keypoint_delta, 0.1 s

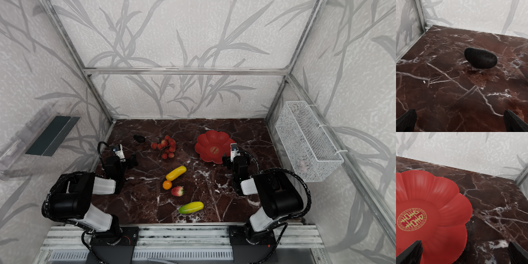R 209 785 511, 7 32 94, 97 -22 0, 94. L -401 799 503, -15 38 91, 98 -6 19, 94. Camera 888, 0 76 65, 100 -1 0

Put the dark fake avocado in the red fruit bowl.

R500493494500501499500501499 L503499509
